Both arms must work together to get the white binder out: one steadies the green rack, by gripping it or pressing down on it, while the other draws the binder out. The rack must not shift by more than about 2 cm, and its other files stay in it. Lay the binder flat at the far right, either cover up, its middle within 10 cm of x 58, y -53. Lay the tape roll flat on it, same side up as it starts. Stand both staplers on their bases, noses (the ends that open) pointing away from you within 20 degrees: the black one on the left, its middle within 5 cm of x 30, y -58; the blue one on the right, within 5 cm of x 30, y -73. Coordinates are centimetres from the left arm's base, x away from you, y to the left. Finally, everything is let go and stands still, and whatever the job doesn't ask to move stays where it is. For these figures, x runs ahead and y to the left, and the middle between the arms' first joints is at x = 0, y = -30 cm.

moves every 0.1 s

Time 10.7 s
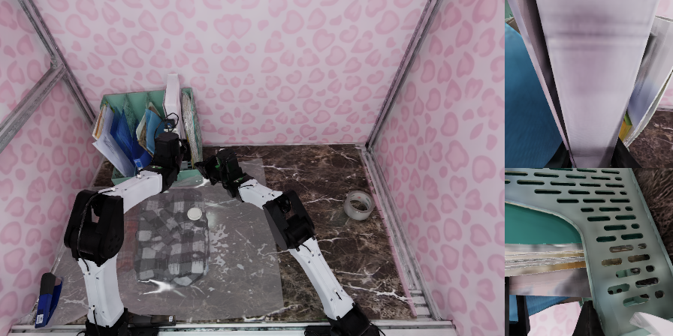C550 R444698423420524554520597486000 L433676432491535593600500510034

R501507498 L502433494517498497490
R501508498 L502433494517498497490
R500507498 L502433494517498497490
R500508497 L500435494517497497490
R500508498 L499441495516497497490
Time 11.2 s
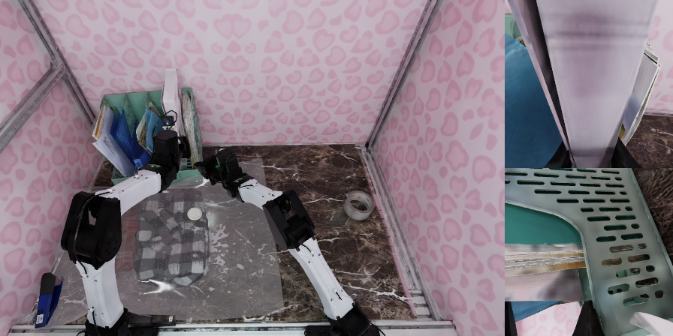C550 R444698423420524554520597486000 L433669431490529595599500510034

R501507498 L499454498513498497490
R501508498 L499473500508499498490
R500508498 L499492501503500499490
R500508497 L500507501
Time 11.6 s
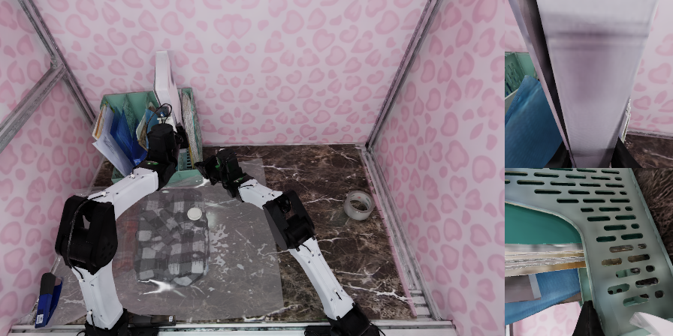C550 R444698423420524554520597486000 L433656431489518598599496511034

R500508498 L501511500
R501507498 L501512500
R500507498 L501511500
R500507498 L501511500
R500507498 L501511500
R501507498 L501511500
R500507498 L501511500
R500507498 L501510500
R500508497 L501510500
R500507498 L501508500
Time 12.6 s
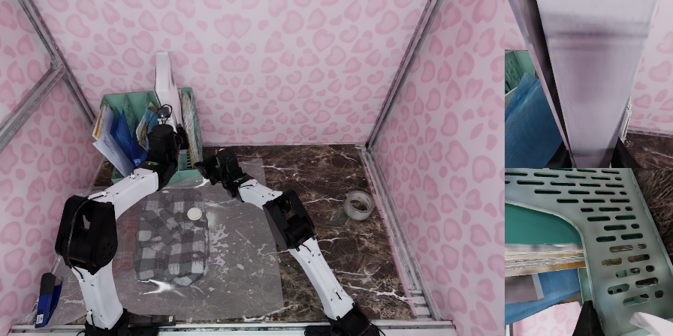C550 R444698423420524554520597486000 L433657430490519598599496511034

R501508498 L501506501
R501507498 L501505501
R500507498 L501504501
R500507497 L501504501
R500507497 L501504501
R500508498 L501503501
R501508498 L501503501
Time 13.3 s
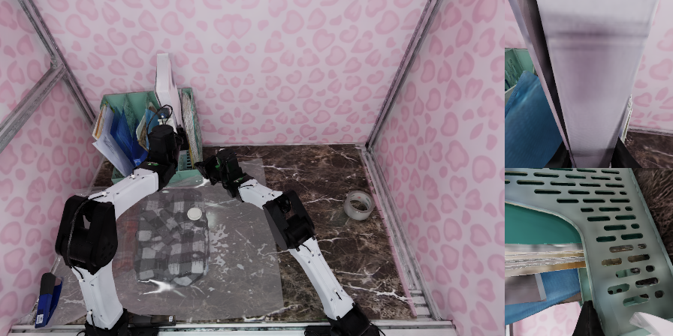C550 R444698423420524554520597486000 L433658430490520597599497511034

R501507498 L501503501
R500507498
R500508497
R500507498 L500497500
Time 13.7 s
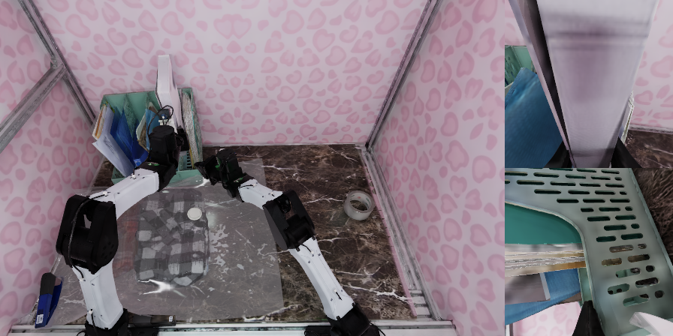C550 R444698423420524554520597486000 L433659430489521597599497511034

R501508498 L500497500
R501508498 L500497500
R500507498 L500497500
R500507497 L501497500
R500507497 L500497500
R500507498 L500498500
R501507498 L502498491
R501507498 L503498482
R501507498 L505497462
R500507498 L506489445
R500507497 L508474432506498498490
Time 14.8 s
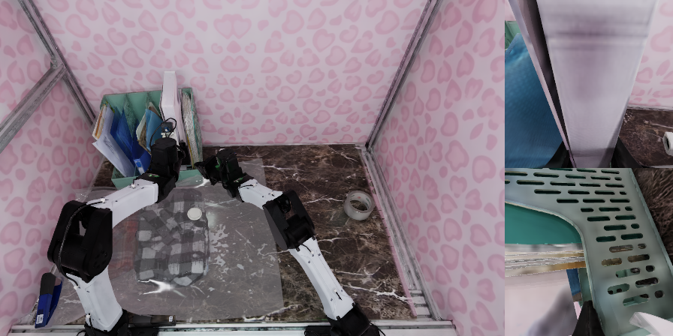C550 R444698423420524554520597486000 L435668419491529595600500509034

R500507497 L507463429510497497490
R500508498 L505464429511496496490
R501507498 L503472430509496497490
R501507498 L502481430507495497490
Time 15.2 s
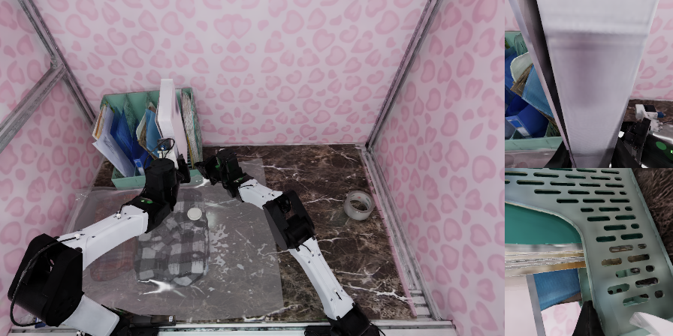C550 R444698423420524554520597486000 L440661396493523597600499508034

R500507498 L502487430505495498490
R500507497 L501490431503495498490
R500507498 L498493433502494499490
R502499498 L494498444499494497490
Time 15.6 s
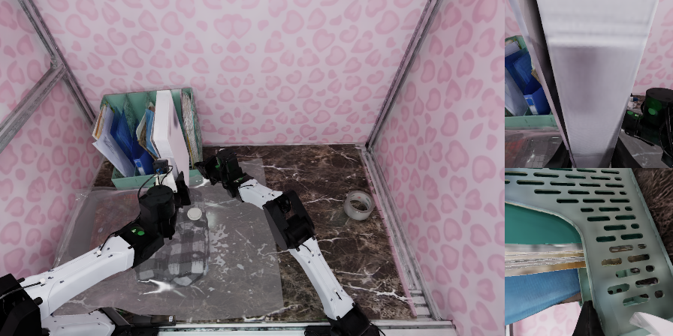C550 R444698423420524554520597486000 L444656374496518598600495505034

R503490498 L491504455497495495490
R506466497 L489508469495495493490
R509442496 L489512476493496493490
R524424493500498496514 L492513480493497492490
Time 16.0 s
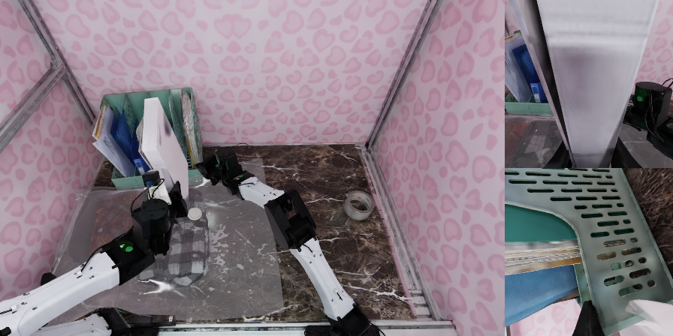C550 R446698421421533552525594479001 L443654365496520598599486507034

R540405493503498494506 L494513481493499491490
R565410491507498488506 L505513487492500486490
R582417488511497485500 L514515493491502482490
R588424484514494482508 L529517503490504477490
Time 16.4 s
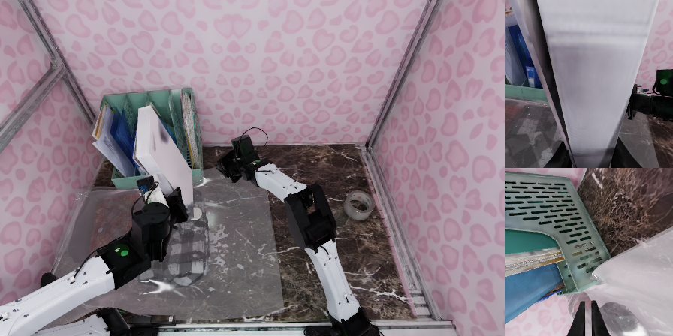C550 R469694416433557547545582464007 L445657362500526597596472508034

R585428484516492482506 L539514511489506473490
R581434485517490481508 L546509515490507470490
R581439485517489479505 L548506515491507467490
R582443486517489478508 L548504515491507466490
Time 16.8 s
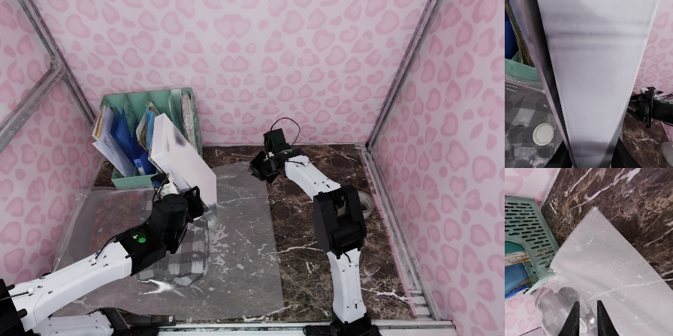C550 R500693407448576539566565462017 L457663367513536592585448508034

R584445489518489477506 L550502515492506465490
R586447491518490475508 L551499516493506464490
R587449493518490474505 L551496517493506464490
R587451495518490473508 L551494518494507463490
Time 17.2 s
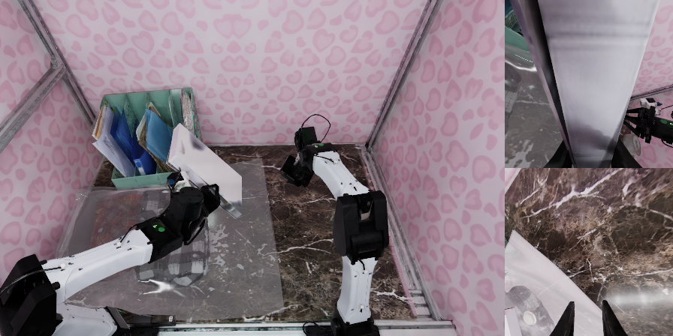C550 R530693399468589532583543464027 L470668372529540587566426512034

R589454496518490472506 L552492518494507463490
R590455498518490471509 L551491519495506463490
R592456500518490470506 L551490519495506464490
R589460503519490471507 L545488517496505467490
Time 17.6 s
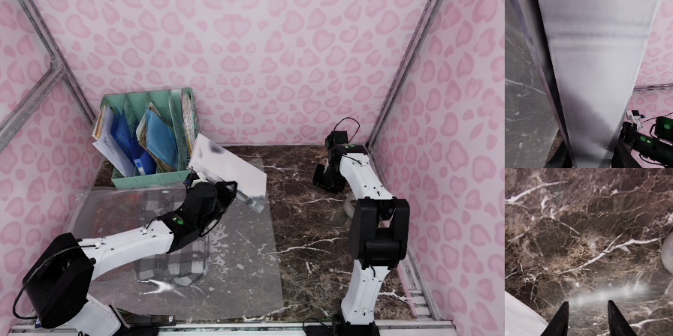C550 R560695389491596526593517468037 L485673378545537581541410518034

R586466505519490472500 L539485514497505470490
R567476511520491479500 L531482511499504475490
R550483520523491484500 L527481511500503478490
R531478530525492489500 L519480508502502484490
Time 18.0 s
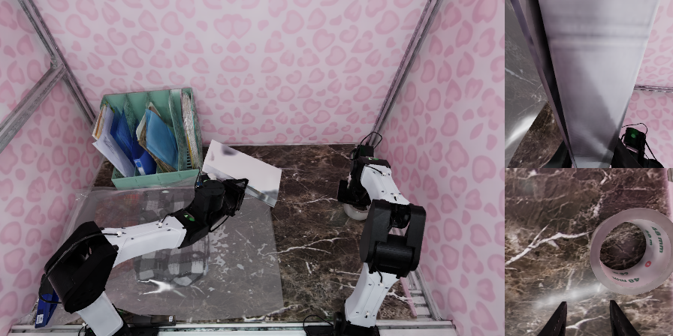C550 R581704379504598518596501473040 L493674381554531578521405523034

R520470538527493492500 L512481505503502489490
R513456546529495493500 L507482503503501493490
R510452546529496494500 L505484503504501495490
R508451543527497495500 L504485503504501497490
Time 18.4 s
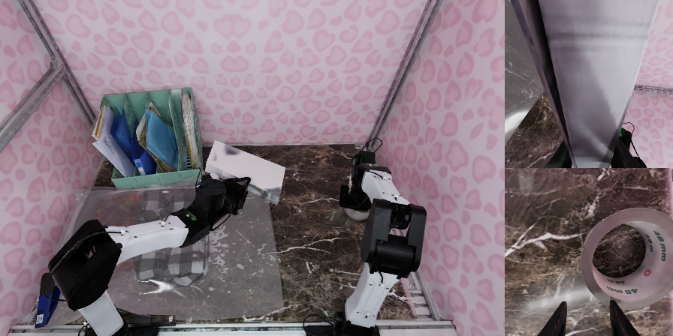C550 R582708379505598520597499477040 L494673382556528578516404523034

R508450540526498496500 L504486503504500497490
R507450540525498496500 L504488502503500498490
R507450539525498496500 L502491502
R506452537524498496500 L500497501
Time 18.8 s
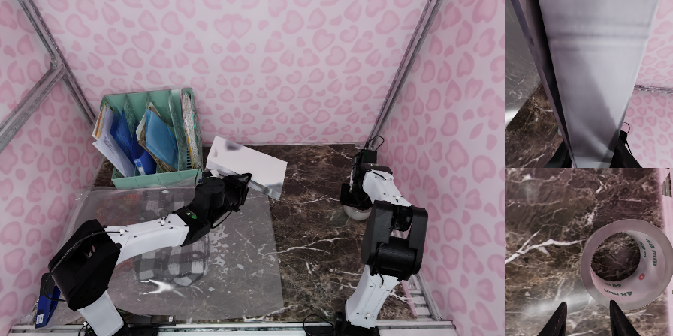C550 R583704382507596526597499478040 L495669383557524578513403520034

R506459534521499497500
R504471528516499498500 L500503499
R502486519510500499500 L499502500
R501498511504500500500 L499503500
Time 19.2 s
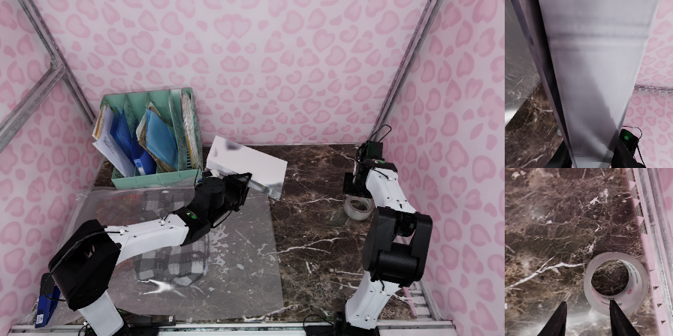C550 R585695389509591541598500478040 L495669383557524578513403520034

R500501505 L499503500
R500503502 L500503500
R500503501 L499503500
R500503500 L499502500
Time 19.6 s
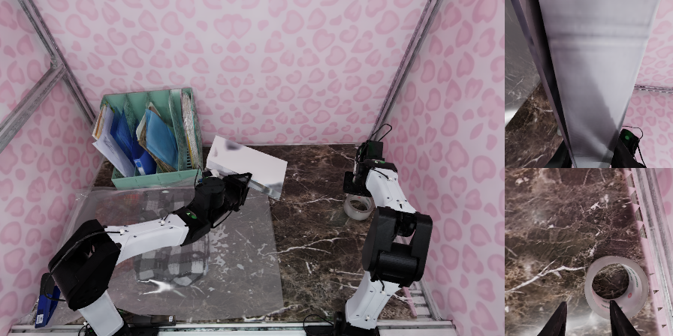C550 R585695390509590542598500479040 L495669383557524578513403520034

R500503500 L499502500
R500503500 L499502500
R500504499 L500502500
R499505499 L500502499
R499505498 L500502499
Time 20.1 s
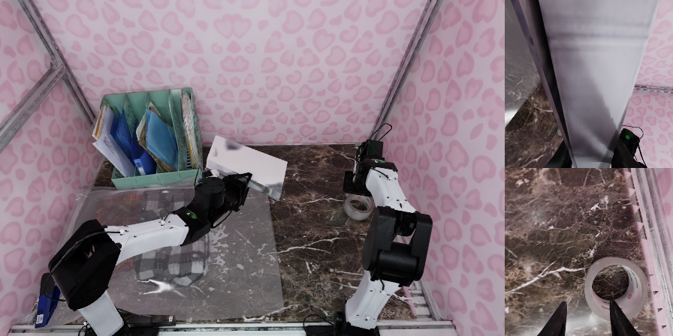C550 R585695390509590542598500479040 L495669383557524578513403520034

R499504498 L499502500
R500502498 L499502500
R500501498 L499502500
R500501498
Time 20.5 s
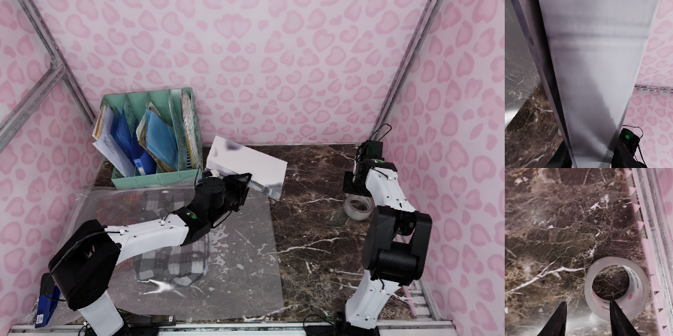C550 R585695390509590542598500479040 L495669383557524578514403520034

R499501498
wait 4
R501509502
R502517505
R503530507
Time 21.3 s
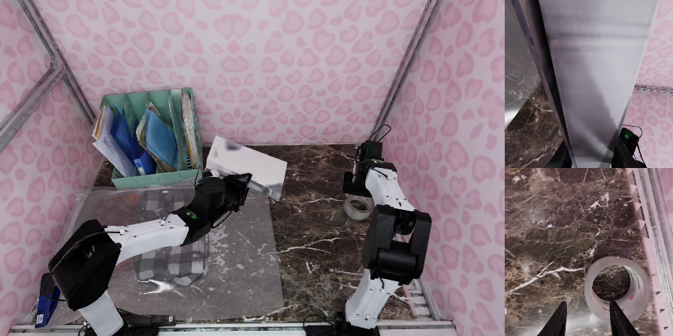C550 R585697390509591541598500478040 L495670383557525578514403520034

R503541509
R503544507
R503540507
R502529507504501499500
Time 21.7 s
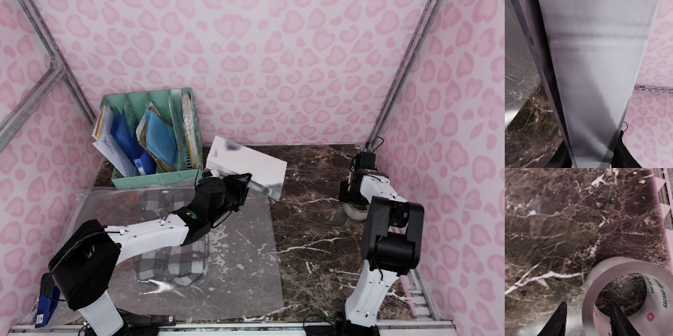C550 R585711390508592537598500478040 L495670383557525578514403520034

R503520508505501499500
R503510508505501499500
R502505506504500499500
R502503504503500499500
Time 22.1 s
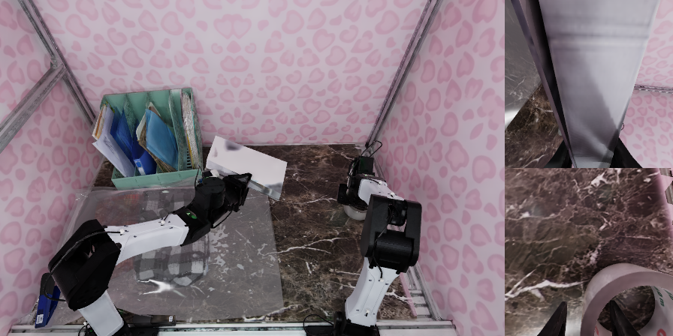C550 R585714392509591540598501478040 L495670383557525578514403520034

R501503502
R501504500
R501504500
R501503499
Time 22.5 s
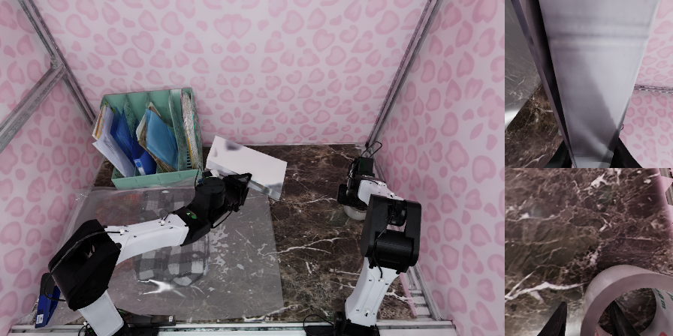C550 R585715392509591541598501478040 L495670383557525578514403520034

hold
hold
hold
hold
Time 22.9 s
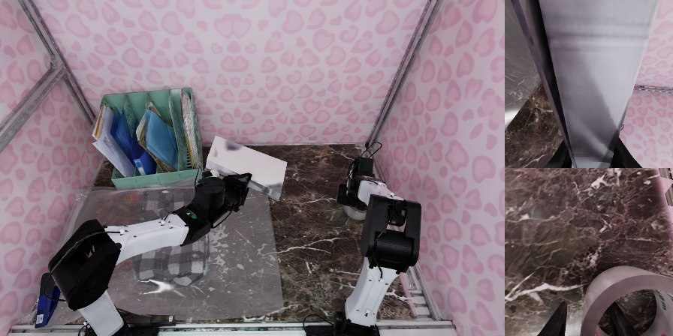C550 R585715392509590542598501478040 L495670383557525578514403520034

R500500500500500500460
R500500499499500500460
R500500500499500500481
R500500500499500500485
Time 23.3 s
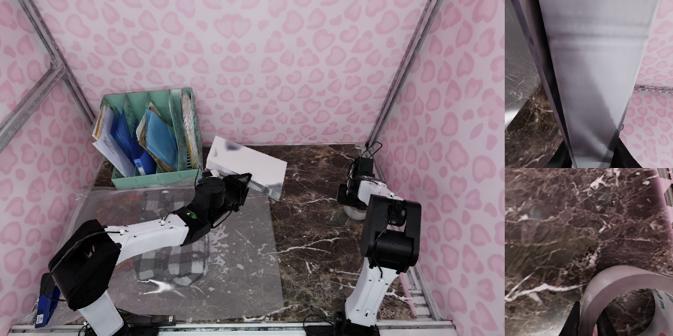C550 R585715392509590542597500478016 L495670383557525578514403520034

R500500500500500500485
R500500500500500500485
R500492499
R500484498
R500462491 L507503503501501500490
R501440485 L514506507
R504431465 L532513517501503498490
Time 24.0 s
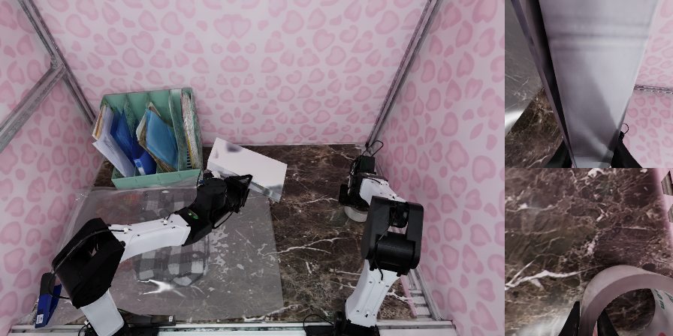C550 R585710388508592537597501477016 L496674384557527578516404522034

R506428450505500499490 L549512525502505496490
R506444442504499499490 L565507531505506493490
R502465440 L572503531506508491490
R498483455499496500490 L575501531506508490490
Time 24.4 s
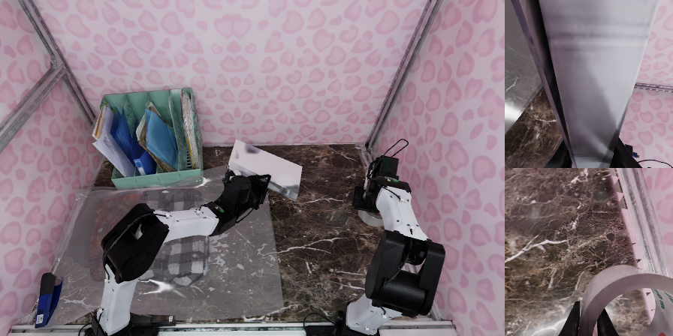C550 R589694372511591541597500474016 L514685394559528576517404522034

R496490468499496500490 L574502531506509490490
R496490484501496500490 L573504530505509490490
R497489494503496499490 L571508529503509491490
R497488498504497499490 L558517521502508493490
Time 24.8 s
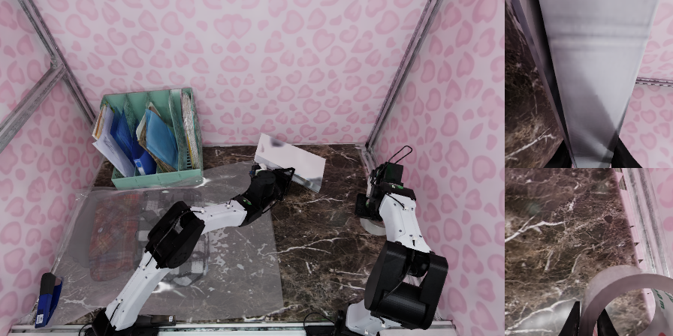C550 R588694366509592538597501475016 L535691407565519574510402516034

R497488499504497499490 L545526513500507496490
R498488500504498499490 L528532503498506498490
R498488500504498499490 L518532500498504499490
R499489500503498499490 L512529497499504498490
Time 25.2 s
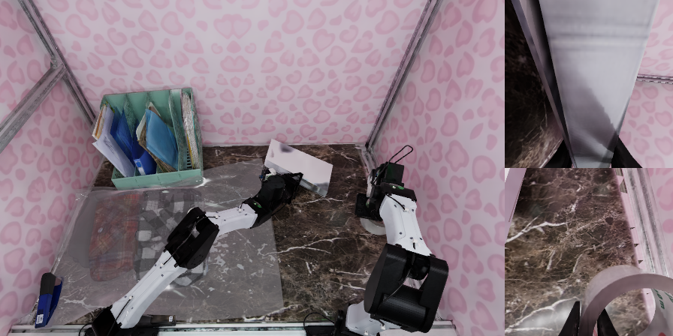C550 R588692366509591540597501477016 L542705410567521571512402517034

R499493500 L511523498500503497490
R500498500 L511511498502503495490
L510513497501503497490
L508511496500503498490
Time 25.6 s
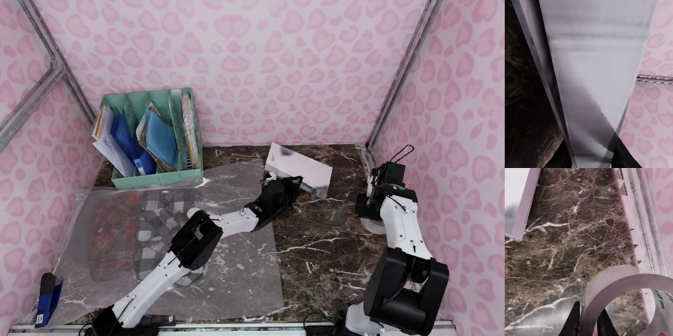C550 R588691366509591541598501478016 L543709410567517572508402515034

L508509495499503499490
L507508495499503500490
L507507495499503500490
L507507495499503500490
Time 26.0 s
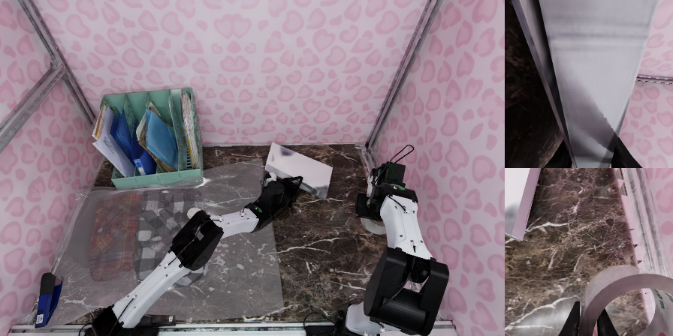C550 R588691366509591541598501478016 L543709410568516572508401515034

L507507495499503500490
L507507495499503500490
L506506495498503501490
L505506495498503501490
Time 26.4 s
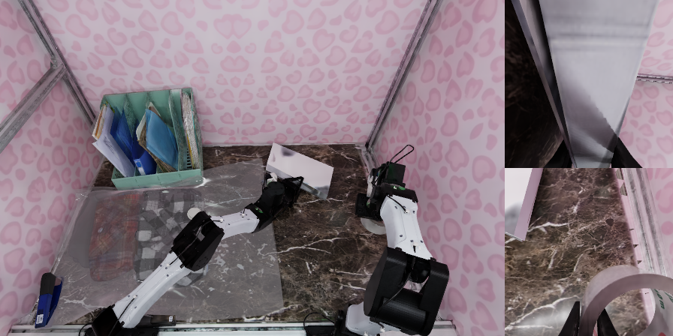C550 R588691366509591541598501478016 L544710410568515571507401515034

L503505496498502502490
L502505497
L501505498
L501505498
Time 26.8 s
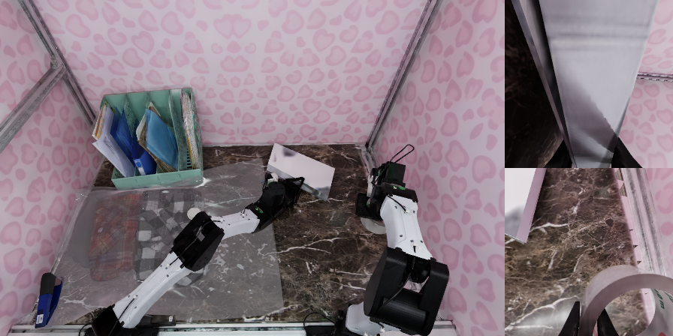C550 R588691366509591541598501478016 L545710410569515571507401515034

L500505498
L500505498
L500505499
L500505499
L500505499
L500505499
L500505499
L500505499
L500505499496501504517
L500505499493501507517
L499506498491501509528
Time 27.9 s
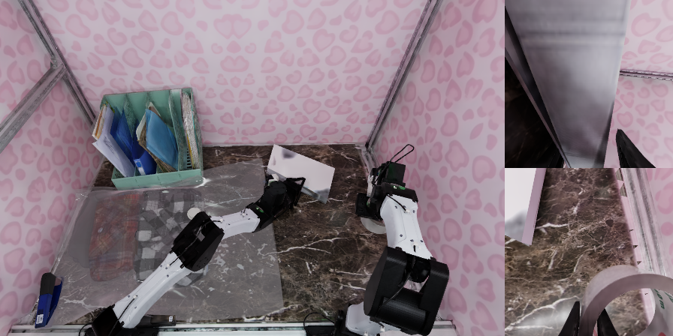C550 R588691366509591541598501478016 L545712409570521569512402518052

L498498501491500508513
L491499494492499506507
L483500488494499504500
L472497479497498501500
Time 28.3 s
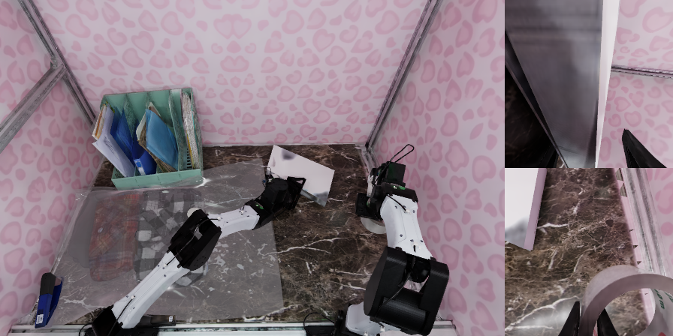C550 R588691366509591541598501478016 L544712406569531565519405524062

L465495473498497500500
L465471475500497498500
L469448480501496497500
L467425485504496498500
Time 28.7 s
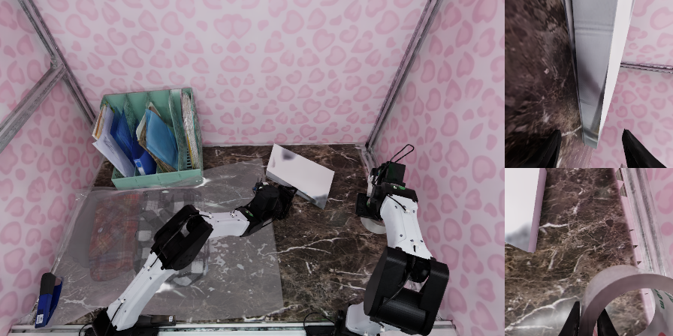C550 R588691366509591541598501478016 L534710395568538563525408529062

L463403488508496499500
L447407486514496505500
L431423484518496512500
L417452482519495519500
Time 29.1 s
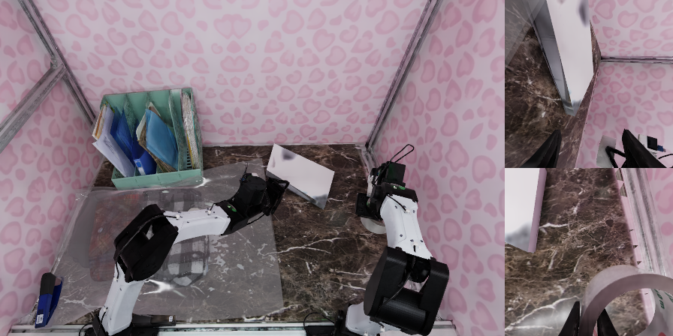C550 R588691366509591541598501478016 L522687384568538563533408521062

L410473485520494524500
L405480490520493526500
L404477492521493527500
L405473493520493526500
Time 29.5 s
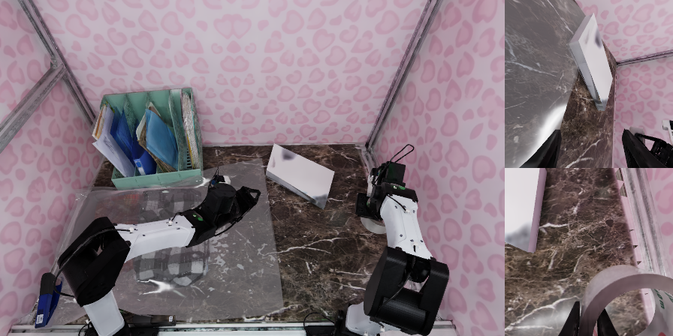C550 R588691366509591541598501478016 L496685375557547568557418509062

L405473494519493526500
L403478495516492526500
L402485496513492528500
L401490496510492528500
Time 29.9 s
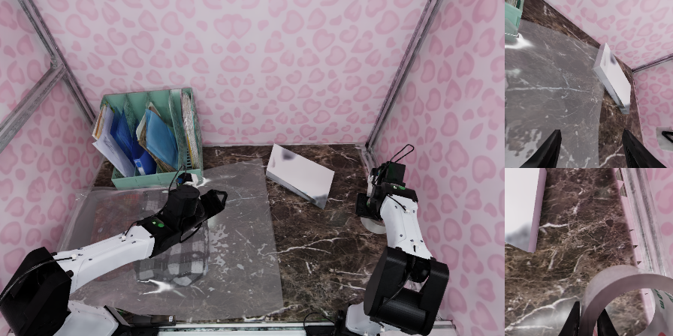C550 R588691366509591541598501478016 L469679371543550575575434501062

L401493495508492529500
L401497494506492529500
L404499492505493529500
L406501488503494528496
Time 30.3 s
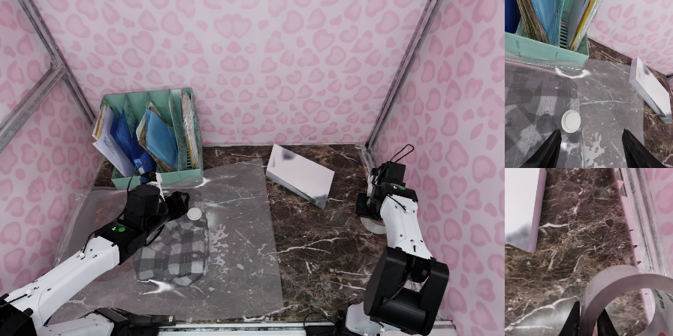C550 R588691366509591541598501478016 L439677369523556580590456506061

L409501485503495527500
L411501479502495525500
L414501475502495523500
R493501508 L418503469502494521500
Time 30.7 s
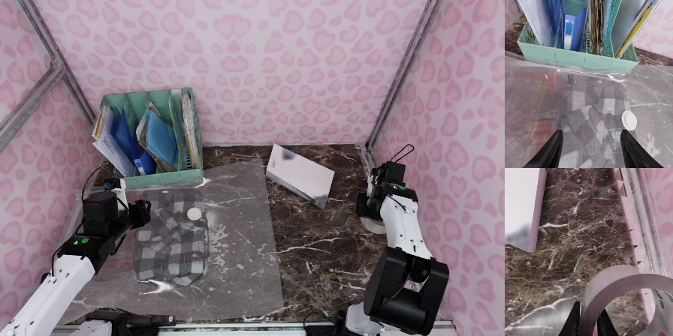C550 R588691366509591541598501478016 L410678363503560580596477514058

R486501516501499500490 L422504465502494519500
R473502529501497500490 L427505459501494516500
R463502540501496499490 L430505456501494514500
R455501552502496499490 L434506452501494511500
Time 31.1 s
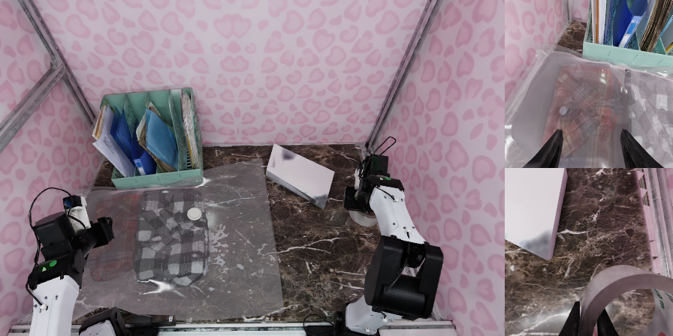C550 R578692375505591540599501484016 L384680349485560578596489527058

R452501558503496499490 L439508450501495510500
R451502561503497499490 L446512447502499509500
R451502561503497499490 L453514445502502509500
R450503560503498499490 L463518442503507508500
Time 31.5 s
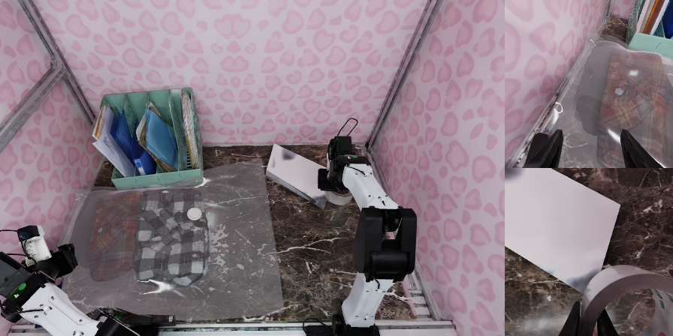C550 R561694396502590543600502492016 L363684329472560575591493540058

R450503558502497499490 L472523441503511508500
R451505554500497499490 L482525439504516508500
R452506550499497498490 L486521439505519511500
R461508538498498498490 L490514446505519514500
